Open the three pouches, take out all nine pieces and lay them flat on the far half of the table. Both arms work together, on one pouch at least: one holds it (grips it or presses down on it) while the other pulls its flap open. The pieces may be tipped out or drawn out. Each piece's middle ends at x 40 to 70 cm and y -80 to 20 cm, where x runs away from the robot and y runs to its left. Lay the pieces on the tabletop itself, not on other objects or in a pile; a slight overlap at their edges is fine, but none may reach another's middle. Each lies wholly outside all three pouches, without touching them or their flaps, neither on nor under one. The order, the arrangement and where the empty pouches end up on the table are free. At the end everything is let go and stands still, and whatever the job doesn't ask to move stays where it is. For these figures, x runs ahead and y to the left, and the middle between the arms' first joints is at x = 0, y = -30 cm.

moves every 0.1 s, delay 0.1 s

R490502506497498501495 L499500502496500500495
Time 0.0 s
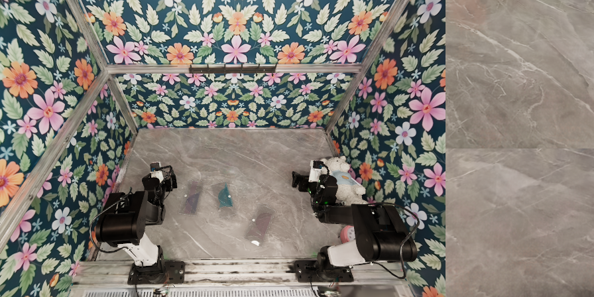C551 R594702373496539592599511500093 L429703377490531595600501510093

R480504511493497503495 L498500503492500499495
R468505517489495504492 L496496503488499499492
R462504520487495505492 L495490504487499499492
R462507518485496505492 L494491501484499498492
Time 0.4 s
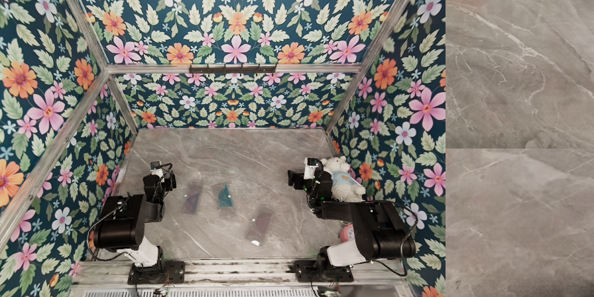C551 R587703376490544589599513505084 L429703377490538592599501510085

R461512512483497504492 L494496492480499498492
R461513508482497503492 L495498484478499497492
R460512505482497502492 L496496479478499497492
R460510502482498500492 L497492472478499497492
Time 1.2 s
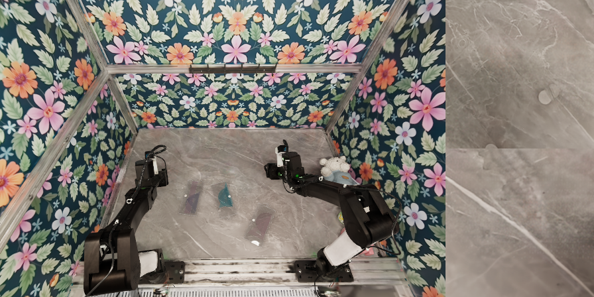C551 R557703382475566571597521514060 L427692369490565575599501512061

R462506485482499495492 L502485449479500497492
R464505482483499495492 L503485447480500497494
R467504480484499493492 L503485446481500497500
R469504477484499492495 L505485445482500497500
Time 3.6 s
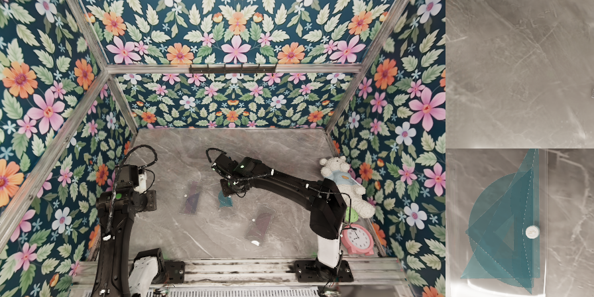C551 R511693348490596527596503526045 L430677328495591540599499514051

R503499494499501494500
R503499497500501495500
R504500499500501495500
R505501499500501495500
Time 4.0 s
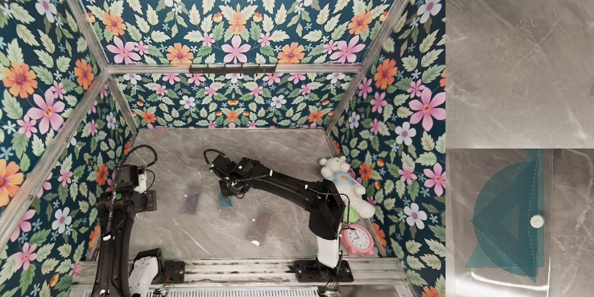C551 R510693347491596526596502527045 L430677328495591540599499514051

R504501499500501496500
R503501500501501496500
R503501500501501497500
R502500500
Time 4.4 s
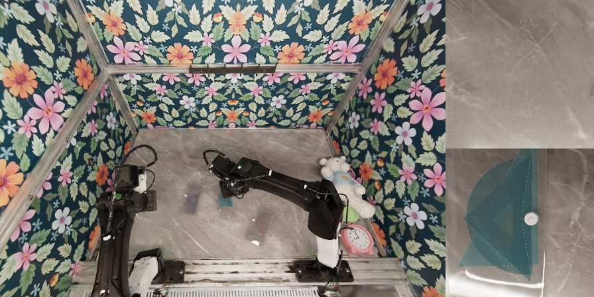C551 R511693347494596526597499526045 L430677328495591540599499514051

hold
hold
hold
hold
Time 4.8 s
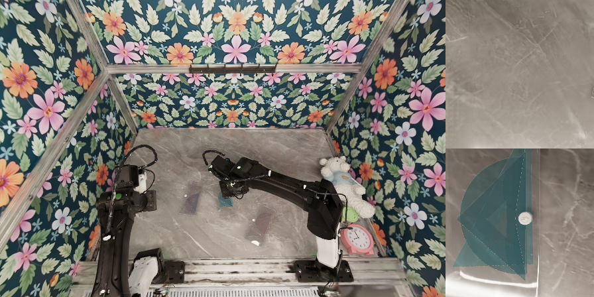C551 R511693347495596527597498525045 L430677328495591540599499514051

hold
R499512504496499499500
R499523509492499498500
R499535513488499497500
R500542514484499497500
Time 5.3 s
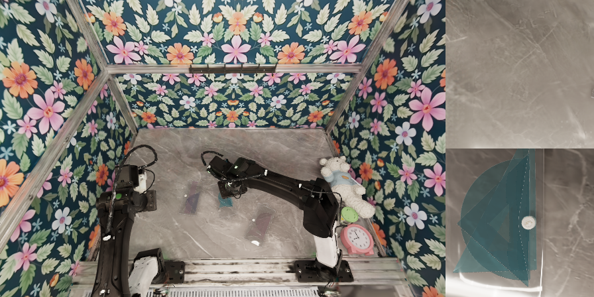C551 R510697348497597524597496526045 L430677328495591540599499514051

R501541515483499498500
R501527508487498499500
R501522504488497500500
R500519502489497500500
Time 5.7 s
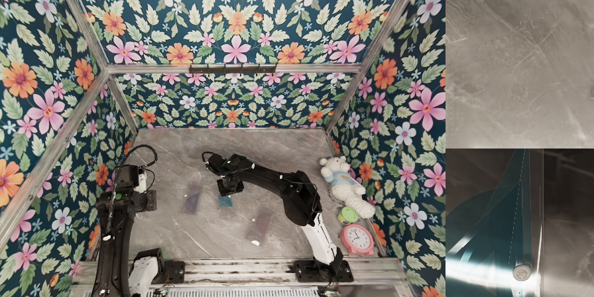C551 R510709354502599512597495525045 L430676328495591540599499514051

R499520504489497501500
R503521503490498500500
R505519500491499500500
R503514498494499501500
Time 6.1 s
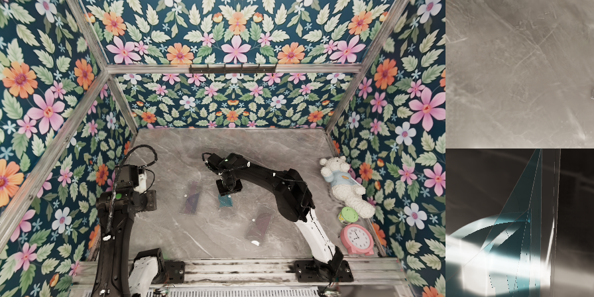C551 R509716356503600505596496526045 L430676328495591540599499514051

R501508497495499502500
R501508498496499502500
R501510498496499502500
R502513498497499501500
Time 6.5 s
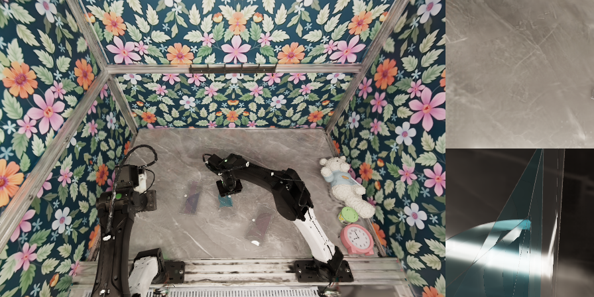C551 R509718356503600503596496527045 L430676328495591540599499514051

R503513497496499501500
R504514496496499500500
R505515496496499500500
R505514496496499500500
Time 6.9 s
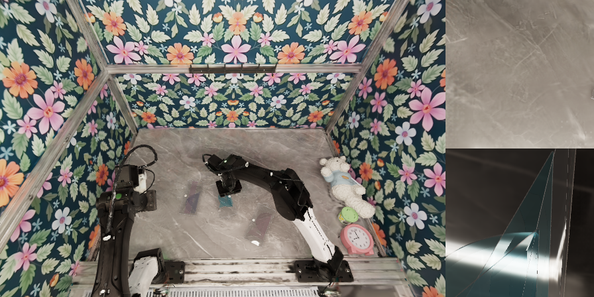C551 R509719356502600504596497527045 L430676328495591540599499514051

R506512496496499500500
R505510496496499500500
R505509496496500500500
R505509496496500500500
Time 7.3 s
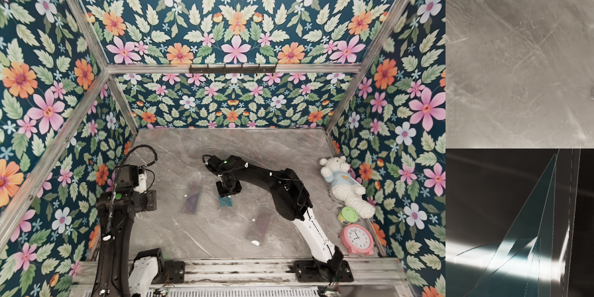C551 R509720356502600504596497527045 L430676328495591540599499514051

R505509495496500500500
R505508495496499500500
R505508495497499499500
R505507496497499499500
R505507496498500498500
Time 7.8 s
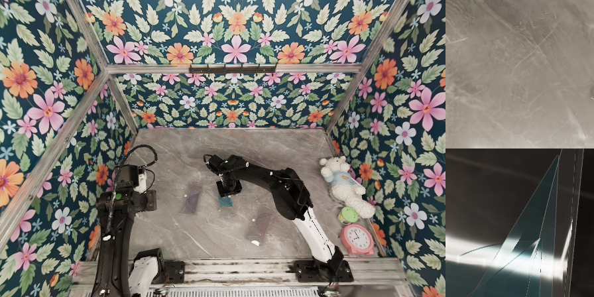C551 R509720356500600502596499527045 L430676328495591540599499514051

R505507496498500498500
R505507496498500498500
R505507496498500498500
R505507496498500498500
R505507496498500498500
R505507495498500498500
R505507496498500498500
R505505496498500497500 L504500513503499497500
R505502495498500497500 L509500526506498493500
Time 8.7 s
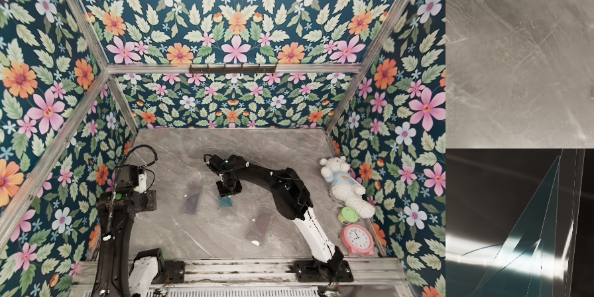C551 R509721356499600502596500527045 L430676328495591541599499514051

R505502496498500497495 L514500538508497490500
R505502496498500497495 L518501545510497487500
R506502496498500497492 L520501549511497486500
R507502496499500497492 L516500539509497488500
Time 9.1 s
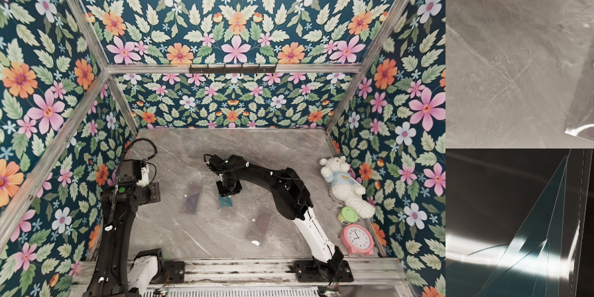C551 R508720356499600501596501527039 L433677338501589546598490516051

R506503496499500497492 L518499538510498487500
R505503497499500497492 L521501539509498486500
R505502497499500498492 L525503544509498484500
R504502497499500498492 L520504533506499487500
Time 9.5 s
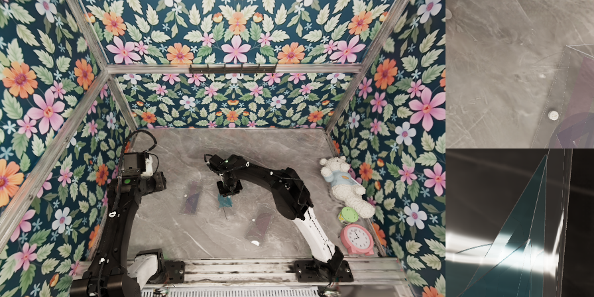C551 R509720356500600501596500527028 L438677350510583555596478517051

R503499497499500498492 L521503533507499486500
R502495497499500498492 L524502535507499485500
R502492498499500499492 L530504539508500483500
R504482500499500499495 L533505540507501481500
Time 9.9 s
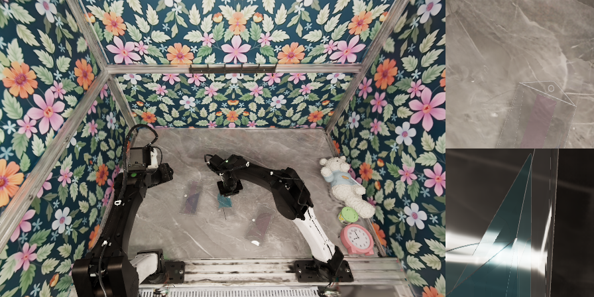C551 R510720356501600501596499527021 L444677360519577560592464516051

R506473502500500499495 L535503540508501480500
R506467504500500500506 L534501538508502481500
R513463513502502502500 L536501535507503480500
R520460523503503503500 L537502533506503480500
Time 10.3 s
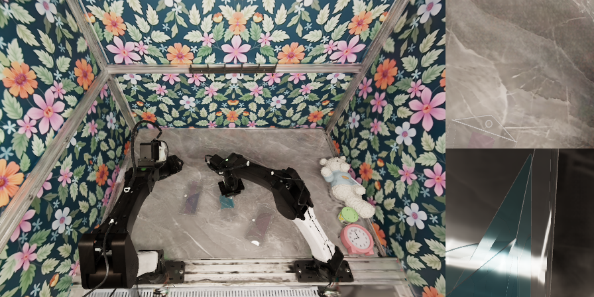C551 R512718354505600497596496527020 L453679371532569565584448513051

R525458528504504504500 L537502530506504480500
R528453530506504506500 L537503526505504481500
R528451529507503507500 L536502522504505481500
R528449527508502507500 L536501521504505481500
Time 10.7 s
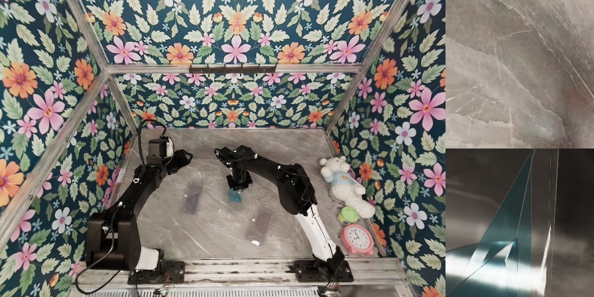C551 R523714360507600494597494522020 L463680380546559566574433508051

R522456521507501506500 L529501516503505485500
R525461518506501505500 L529503513503506485500
R528462517506501504500 L531503511502506485500
R534459518506502504500 L535505510502507483500
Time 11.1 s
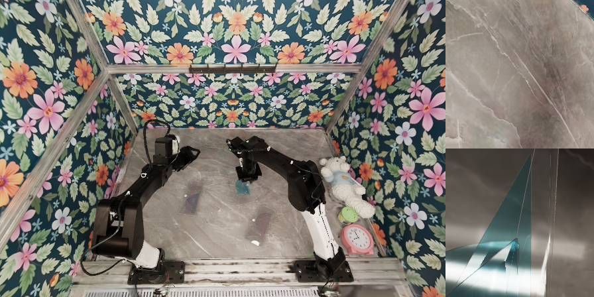C551 R532708366505600495598496519021 L471680385556550566564423504051

R528461516506502504500 L530506507501507486500
R530460514506502504500 L530506505500508486500
R531461512506502504500 L531504504500508485500
R535459513507502504500 L536505503500510484500
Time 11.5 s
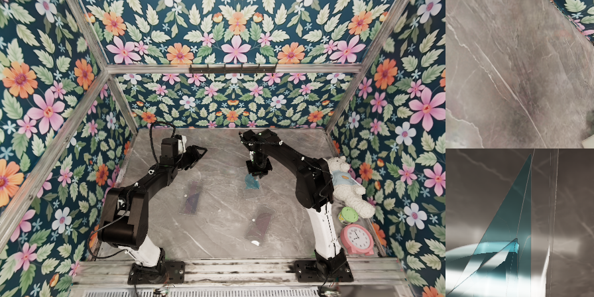C551 R543703369505600494599496515021 L480682388566542563553415501051

R527463511507502504500 L529505500500508487500
R523465509507502504500 L533507497500510485500
R519468506507501503500 L539507494499513482500
R513471505506500503500 L534508494499511485500
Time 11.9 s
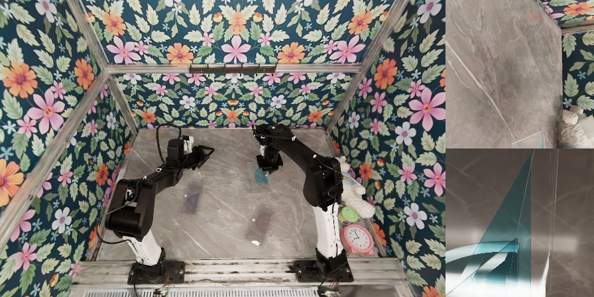C551 R553699372504600494599496511021 L489683389575532557541409498051

R507473504507499503500 L536510488498514484500
R503474505507499503500 L537507484498515483500
R500475506508499504500 L530505486499513486500
R500475506508500504500 L532510479497515486500
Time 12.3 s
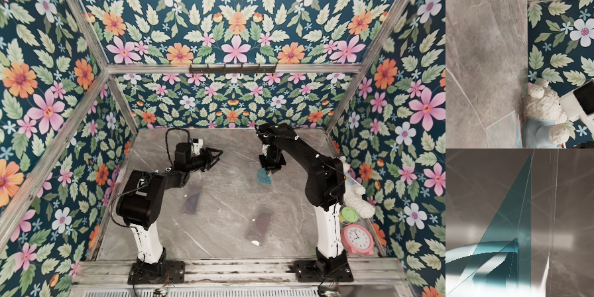C551 R555698372505600493599496511020 L499687387585522547526404497051

R500475506508500504500 L532510474497517486500
R499478506507500503500 L527509477498515488500
R499485505505500503500 L527513471496517489500
R498494504 L527513467496518488500
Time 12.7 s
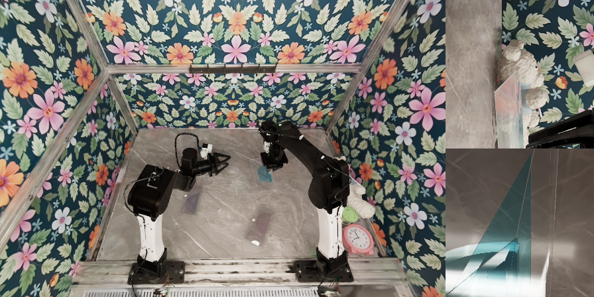C551 R555693372503600498599498511020 L508690382593512534514401498051

R498499504 L523511469497516490500
R498499504 L521514468496515492500
R498499503 L517511468496515493500
R498500502 L518507478498511494500
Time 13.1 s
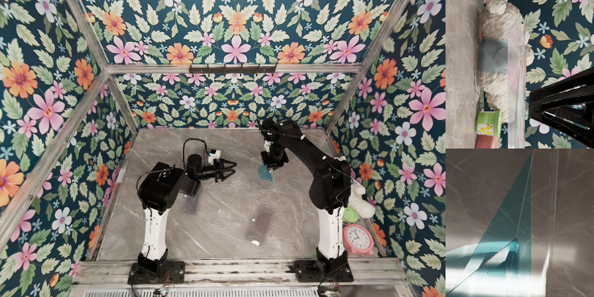C551 R555692373502600499599498511020 L515693375598504520504400502051

R498501501 L521507485499507497500
L524505492499504498500
L525502498
L526503503
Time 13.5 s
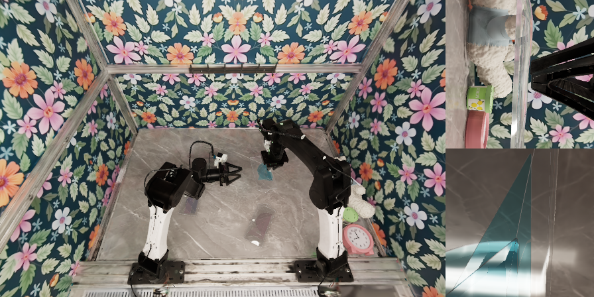C551 R555692373502600500599498511020 L521694370599501512501400503051

L525506505
L518508504
L517510504
L516511504498498501500
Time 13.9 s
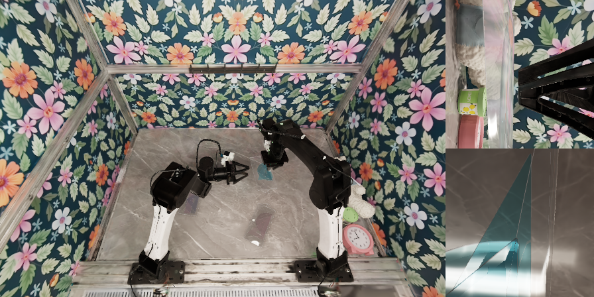C551 R555692373502600500599498511020 L528692370599499510499400501051

L516512505498498501500
L516512503497499502500
L513512503497499502500
L509511503498498502500
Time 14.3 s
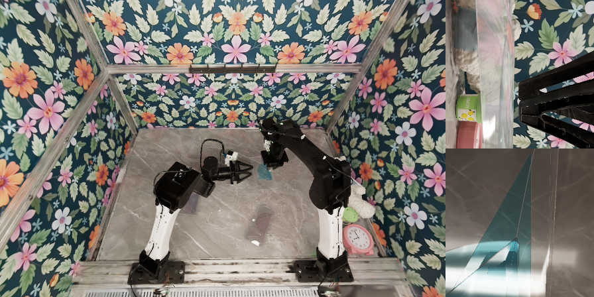C551 R555691373502600500599498511020 L532692371599499511499400501051

L509512502
L510513502
L512512502
L510511502
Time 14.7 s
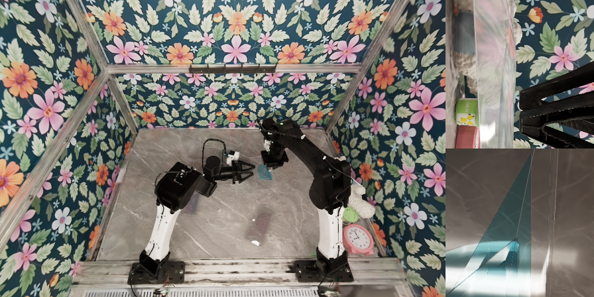C551 R555691373501600500599498511020 L535693372599500512500400502051

L507511501499499501495
L504512501499499501495
L503512501499500501492
L503511501499500501492
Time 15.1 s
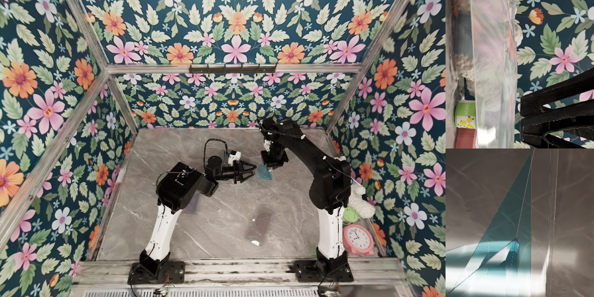C551 R555691373501600500599498511020 L536693372599500512500400502046

L504510501499500501492
L503508500499500501492
L502505499500500500492
L501502500500500500492
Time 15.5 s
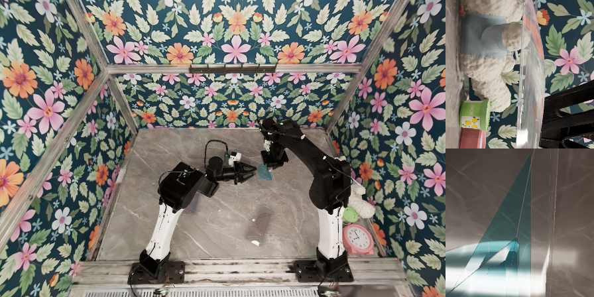C551 R555691373501600500599498511020 L537695372599501512501400503034

L500500500501500500492
L500498500501500500492
L500498500501500500492
L500498500501500500492
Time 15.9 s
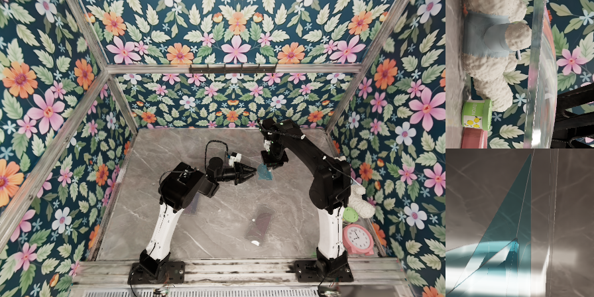C551 R555691373501600500599498511020 L537696372599501512501400503022

L500498500501500500492
L500499500501500500493
L500499500500500500494
L500499500500500500495
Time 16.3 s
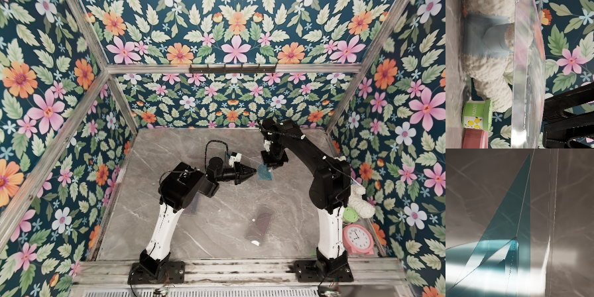C551 R555692373502600500599498511020 L537696372599501512501400502011

L500499500499500500495
L499501500498500500495
L499501500498500500495
L500501500498500500495
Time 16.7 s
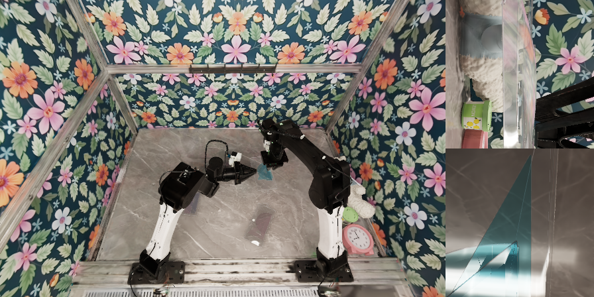C551 R555692373502600500599498511020 L537695372599501512500400501009

L499501500498500500506
hold
hold
hold
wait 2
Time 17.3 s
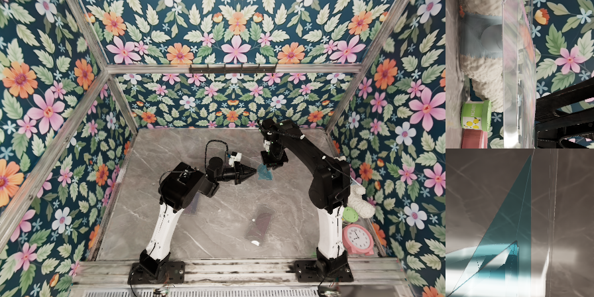C551 R555692373502600500599498511021 L537695372599501512500400501009

R501499500500500504500
R501498500499500508500
R502498500498500516500
R502497500498500522500
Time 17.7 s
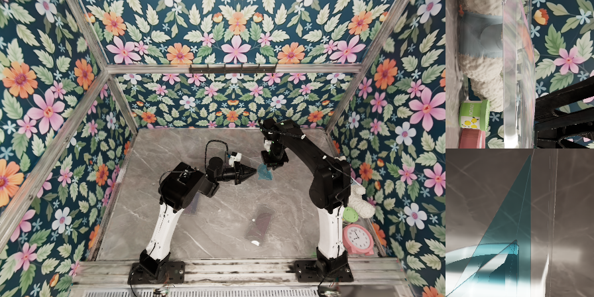C551 R555692373498600498599502511021 L537695372599501512500400503009

R503495500499500526500
R502492500499500528500
R502492501500500528500
R502492501500500528500
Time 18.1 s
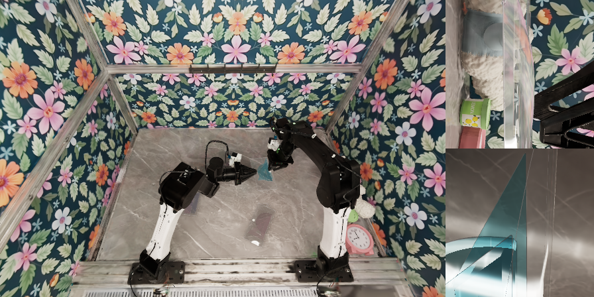C551 R557693373473596494596527509021 L537696372599502512501400505009

R502493501501500524500
R502493501501500521500
R501493500502499513520
R500494500502500508520
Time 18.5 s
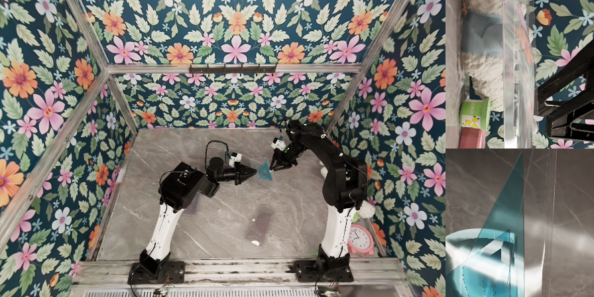C551 R558693373452588492587548507024 L537696372599501512501400505009

R499495499502499505513
R497495496501499504500
R498496496501499503500
R498496496501499503500
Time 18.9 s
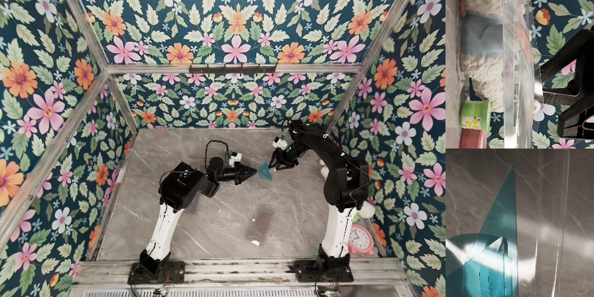C551 R558693374450586493586551508040 L537696372599501512501400503009

R502501497501499503500
R506507498
R516509499
R525510502
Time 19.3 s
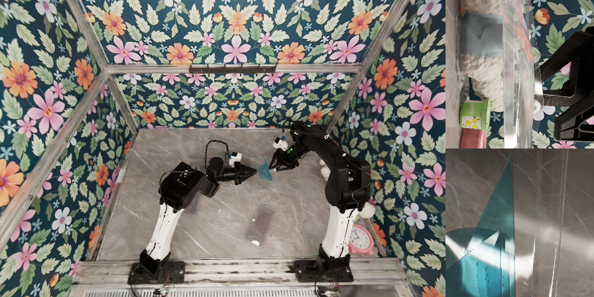C551 R559694373448585494584553508040 L537695372599501512500400502009

R527511504
R524515502
R517517499
R512517499497498499500
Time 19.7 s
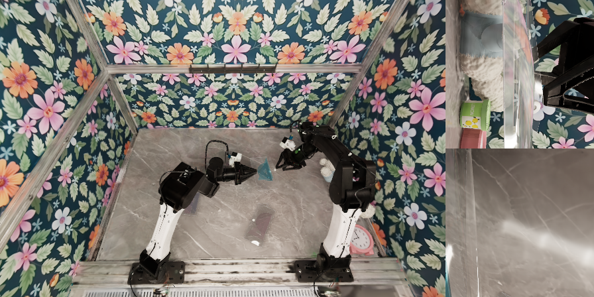C551 R567695375447585497584553509040 L537695372599501512500400502009

R513515500497499499500 L498507510499498502500
R515515500497499499500 L496513521499497503500
R515510500496499499500 L494520533499496504500
R513505499495499499500 L492525543499495505500
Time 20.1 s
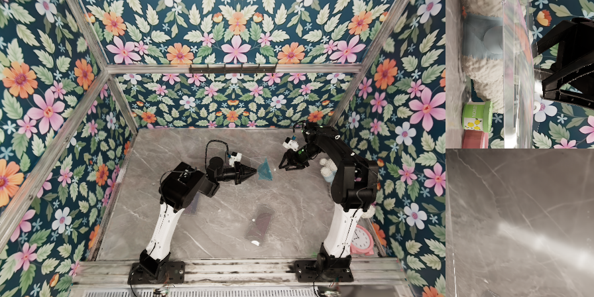C551 R571696375447585498584553511040 L537697374599501513501400502009

R510499499495499499500 L490527546498495506500
R507499499496499499500 L493520531498497505500
R509498500497499496500 L502521525497498509500
R512497502498499492500 L510523522497499513500
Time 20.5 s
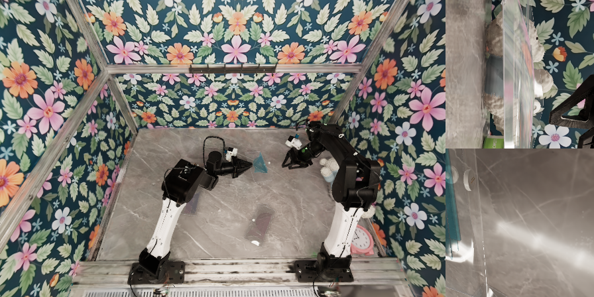C551 R573693376446584497584553511040 L534703386598506518505400503009

R513502507502499486500 L516521519496499519500
R513510511505499480500 L516520512494499524500
R512515513508499477500 L512518504492499528500
R510512517511500475500 L509508499492500529500
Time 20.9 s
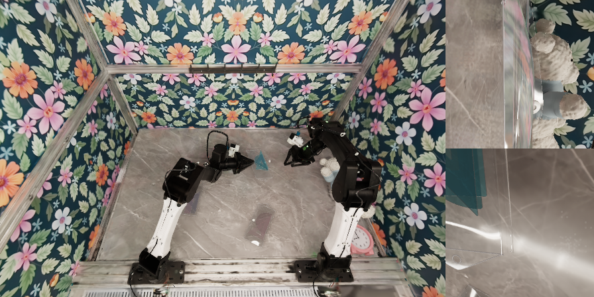C551 R576692378454589501588545514040 L538708392596522519521402505009

R509507519513502475500 L506493499493500528500
R511502523516504475500 L504481500495500528500
R512498526518505475500 L502477499496500524500
R513495528518507476500 L499481495496500521500
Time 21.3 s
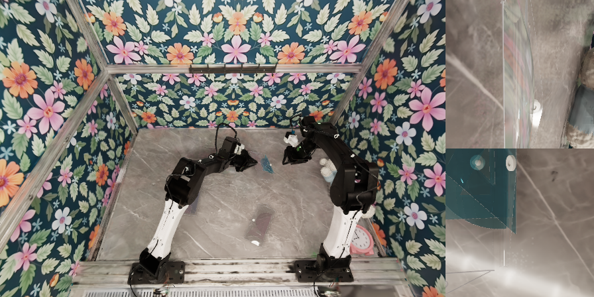C551 R576694382473596511595525520041 L542709394587546517545411510009

R511494526517507479500 L495490491495500515500
R511493523515507482500 L493494492496500510500
R511495516510506487500 L493494494497500506500
R510496513507506491500 L496489497499500503500
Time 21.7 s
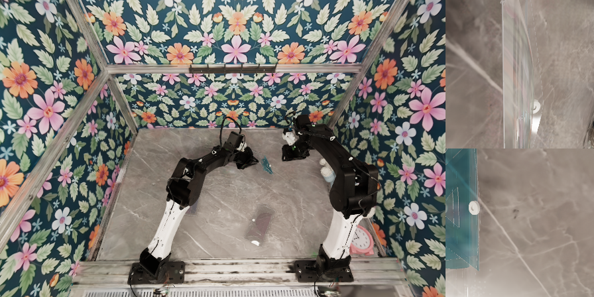C551 R577692387488596524598507520041 L542708392580558515557419513009

R508498509505505494500 L492483498
R506499506503504495500 L487480497
R505499505503503495500 L475477495
R505499504503503495500 L465475493
